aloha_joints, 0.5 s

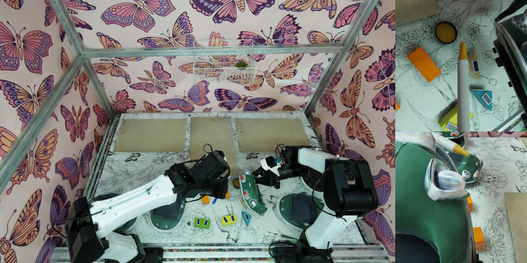R joints 0 102 58 -65 -73 -110, 253 -145 137, -9 96 -27, 100 8 -1, 25. L joints -59 81 70 -43 1 -38, 191 -15 198, 29 -50 -81, -41 -83 37, 7. Camera -116 61 883, 63 1 -77, -1 -100 -2
[-1.029, 1.422, 1.217, -0.757, 0.015, -0.670, 0.08, -0.005, 1.783, 1.006, -1.131, -1.274, -1.912, 0.26]

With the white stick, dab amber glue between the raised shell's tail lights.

[-0.874, 1.419, 0.961, -0.446, 0.192, -0.079, 0.00, -0.005, 1.778, 0.994, -1.123, -1.283, -1.905, 0.00]
